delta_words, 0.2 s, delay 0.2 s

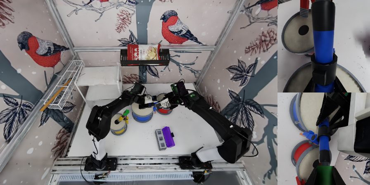R 170 637 462, -40 78 49, -35 -62 70, 24. L 81 712 486, 68 72 16, -3 24 -97, 29. Camera 879, 0 76 65, 100 0 0

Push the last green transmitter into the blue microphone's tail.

R left 2 down 2 tipaway 0 close 24 L left 2 down 5 near 1 ccw 1 tipleft 1 close 29
